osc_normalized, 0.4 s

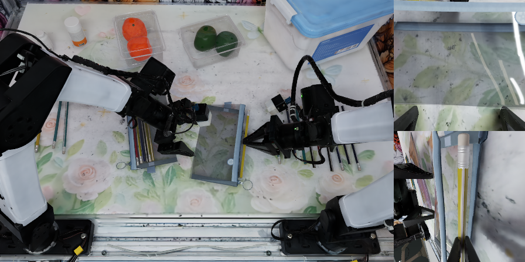R 224 -149 32, 16 81 -57, -9 -56 -82, 6. L 245 -9 14, -11 -69 -72, -99 16 0, 89. Camera -119 -8 704, 48 -2 -88, 0 -100 2

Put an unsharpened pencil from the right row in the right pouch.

[0.048, 0.090, -0.056, 0.000, 0.004, 0.003, 1.00, 0.000, 0.000, 0.000, 0.000, 0.000, 0.000, -0.92]
